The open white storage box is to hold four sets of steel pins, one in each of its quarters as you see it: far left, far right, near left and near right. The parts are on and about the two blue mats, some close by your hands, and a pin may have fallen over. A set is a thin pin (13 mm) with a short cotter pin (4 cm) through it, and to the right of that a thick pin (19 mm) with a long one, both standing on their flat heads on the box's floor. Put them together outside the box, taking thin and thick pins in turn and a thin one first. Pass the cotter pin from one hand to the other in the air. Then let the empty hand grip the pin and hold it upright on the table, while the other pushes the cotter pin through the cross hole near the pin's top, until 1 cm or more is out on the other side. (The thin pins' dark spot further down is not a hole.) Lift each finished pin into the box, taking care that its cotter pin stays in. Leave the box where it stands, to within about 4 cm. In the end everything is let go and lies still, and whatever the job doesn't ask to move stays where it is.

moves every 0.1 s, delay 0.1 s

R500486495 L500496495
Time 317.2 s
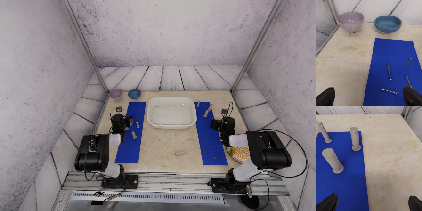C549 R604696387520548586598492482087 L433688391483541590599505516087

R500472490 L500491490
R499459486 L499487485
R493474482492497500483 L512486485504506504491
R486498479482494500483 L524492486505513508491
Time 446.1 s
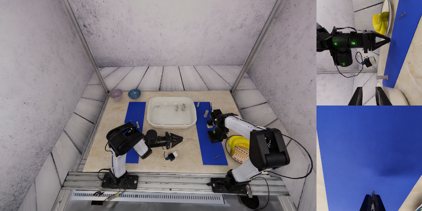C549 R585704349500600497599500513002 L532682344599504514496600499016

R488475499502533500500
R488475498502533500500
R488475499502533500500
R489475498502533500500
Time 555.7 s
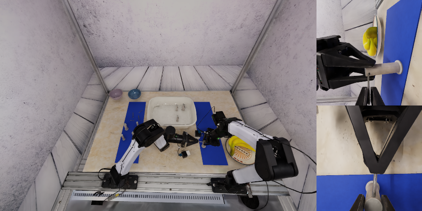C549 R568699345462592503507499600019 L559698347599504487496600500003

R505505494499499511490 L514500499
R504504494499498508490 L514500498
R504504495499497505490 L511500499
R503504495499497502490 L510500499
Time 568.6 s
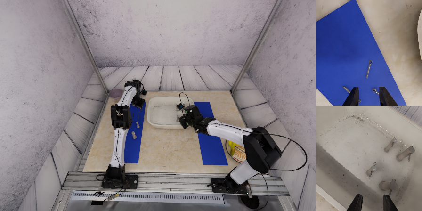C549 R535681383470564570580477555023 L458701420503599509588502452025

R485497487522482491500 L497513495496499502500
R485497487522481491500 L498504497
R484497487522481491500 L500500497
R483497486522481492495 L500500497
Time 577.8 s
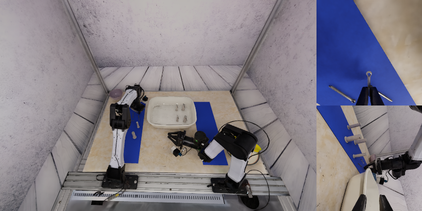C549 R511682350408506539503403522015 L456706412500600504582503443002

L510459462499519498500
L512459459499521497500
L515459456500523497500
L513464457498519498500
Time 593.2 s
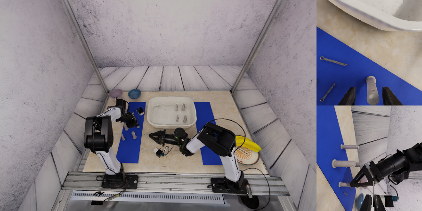C549 R482682350402502522498400501002 L457700385542587526551501414033

L502502496
L501502497
L501501497
L501501498
L500501498
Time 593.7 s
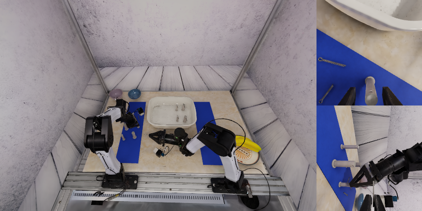C549 R482682350402502522498400501002 L457701384543587525549501413033

L500501498
hold
hold
hold
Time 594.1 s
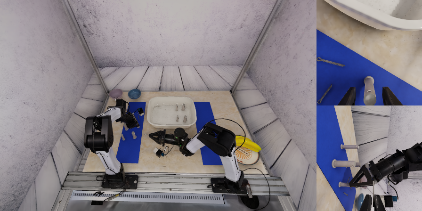C549 R482682350402502522498400501002 L457701384543587524549500413033

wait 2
R500500500500500500490 L500500500500500501492
L500500500500500500492
L500500500500500500484
L500500500500500500484
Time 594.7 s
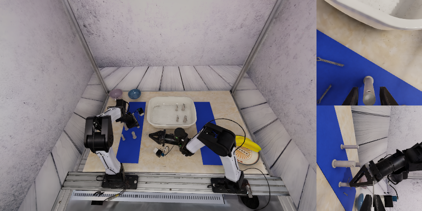C549 R482682350402502522498400501002 L457701384543587524549500413024

L500500500500500500487
L500500500500500500491
L500500500500500500495
L500500500500500500495
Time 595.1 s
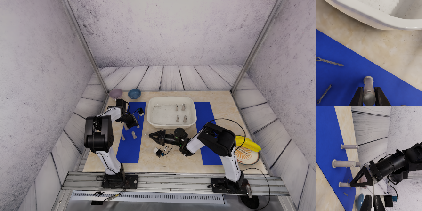C549 R482682350402502522498400501002 L457701384543587524549500413013

R495514499500492499498 L500492500500500500495
R491529498500485499498 L500485500
R492527497500485499498 L500485501
R494526495500484498498 L509480492501504501490
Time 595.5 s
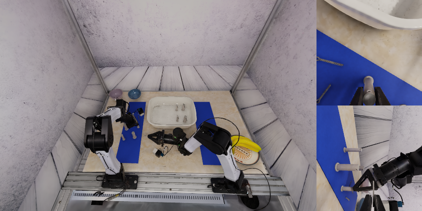C549 R480687350401504516497400502002 L457701383543587523549498413013

R494517492501483500498 L517475483503509501490
R491517493502481501498 L524470476504512500490
R495517493501485500498 L523470466505515500490
R500511492501490499498 L516475459503516500490
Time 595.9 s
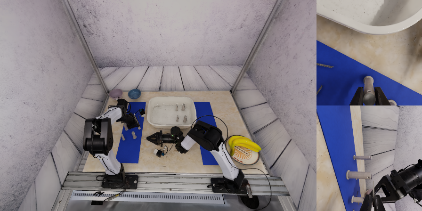C549 R477694350400504503496400502002 L461697378544588519543498410013

R502502492501493500498 L511479455502516500490
R501498494501495501498 L504484454502516499490
R501498496501497500498 L499488453502517499490
R501499498 L494491452502517498490
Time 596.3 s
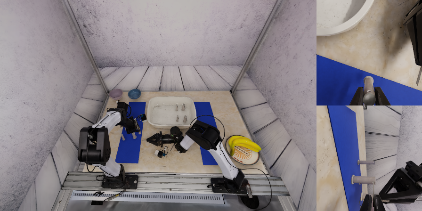C549 R477696349400504497496400502002 L463693364546588513529499404013

L495492467503513498490
L493499472503515498490
L493504477503517498490
L492508476502517498490
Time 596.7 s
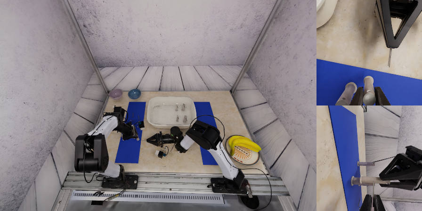C549 R478696348400504496496400501002 L461693354547588506516498401013

L495504481502514498490
R495500500 L500505489502510498490
R491501500 L502507494502506498490
R491500500 L503506497501503498490
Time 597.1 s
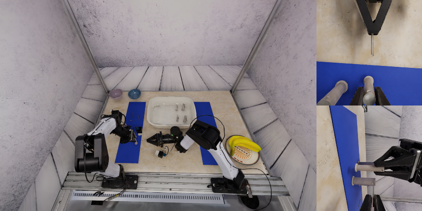C549 R477696348400504495496400501002 L458696349548588501504499400013

R491502500 L502506500
R491506498 L502504503502501498490
R492507497 L502502502
R492508498 L502502501
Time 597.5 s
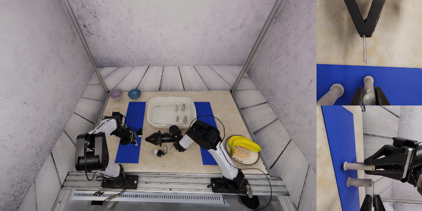C549 R475694349400503495497400500002 L458699348548588500502499400013

R492511499 L502502502
R494511500 L502503501
R495511499 L502503501
R497510500 L502502502
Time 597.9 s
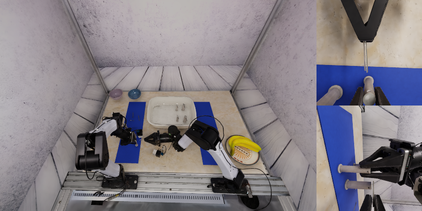C549 R474694349400503494497400499002 L458701348548588500502499400013

R498510500 L503503502502500500490
R498510500 L503503502502500501490
R498509499 L503503502501500503490
R498508499 L503503501
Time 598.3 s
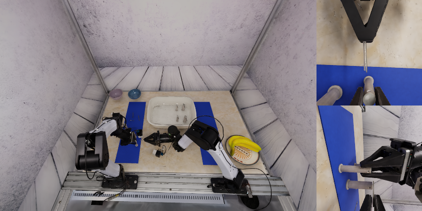C549 R474695349400504495496400500002 L458701348548588500503499400013

R498505500 L503503501
R499502501 L502503501
L502503501
L502503501
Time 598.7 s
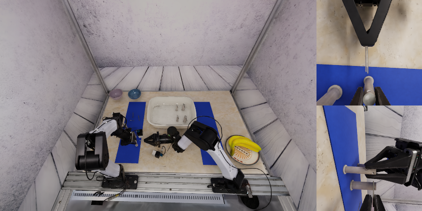C549 R473697348400505496495400501002 L458701348547588500503498400013

L502503501
L502503501
L502503501
L502503501
L502503501
L502503501
L502503501
L502503501
R499500499 L502503501
R497499499 L502503501
R495500498 L502503501
R494500498 L502503501
R494501497 L502503501
R494503497 L502503501
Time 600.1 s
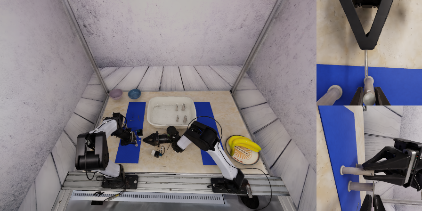C549 R472696348400504495496400500002 L458701348547588500504498400013

R494503498 L502503501
R494503499 L502503501
R495503499 L502503501
R497502499 L502503501
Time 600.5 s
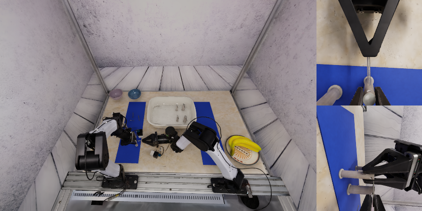C549 R470696348400504495496400500002 L458701348547588500504498400013

R499503499 L502503501
R499502500 L502503501
R500502500 L502503501
R500502499 L502503501
R500502499 L502503501
R500502499 L502503501
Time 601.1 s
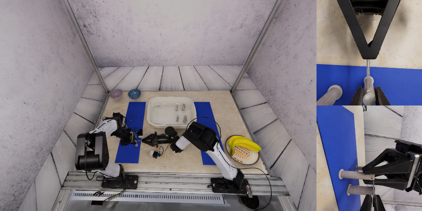C549 R470696348400504496496400500002 L458701348547588500504498400013

L502503501
L502503501
L502503501
L502503501
L502503501
R500501500 L502503501
R499501500 L502503501
L502503501
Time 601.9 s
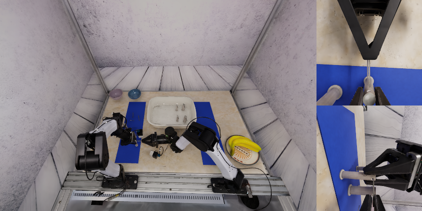C549 R469697348400505496495400501002 L458701348547588500504498400013

L502503501
L502503501
L502503501
L502503501
L502503501
L502503501
L502503501
L502503501
L502503501
L502503501
L502503501
L502503501
L502503501
L502503501
L502503501
L502503501
L502503501
L502503501
L502503501
L502503501
L502503501501501503490
L503503502500501504490
L504503502500501506490
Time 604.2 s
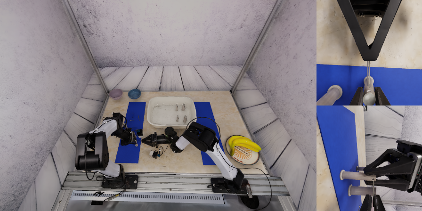C549 R469697348400505496495400501002 L458701348547588500504498400013

L504503502500501508490
L505504502500501510490
L505504502500501511490
L504504502501500509490
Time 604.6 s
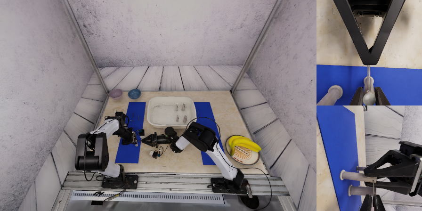C549 R469697348400505496495400501002 L459701348541591499503498400013

L503504501500500506490
L502504501500500503490
L502504501
L502504501
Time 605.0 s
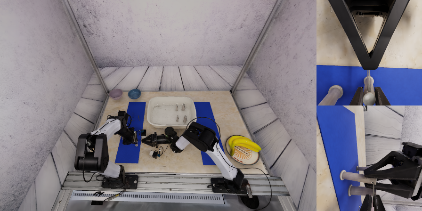C549 R469697348400505496495400501002 L460701348537593499503498400013

L502504501
L502504501
L502504501
L502504501
L502504501
L502504501
L502504501
L502504501
R498500499 L502504501
R496500499 L502504501
R494500499 L501504501501500499490
R493500499 L499504500501500496490
R492500499 L498504500502500493490
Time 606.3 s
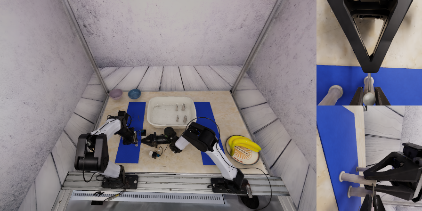C549 R468697348400505496495400501002 L460701348537593499503498400013

R490500499 L498504500502501490490
R488500499 L499503500502502490490
R488500499 L499503500502502491490
R491500499 L500503500502503494490
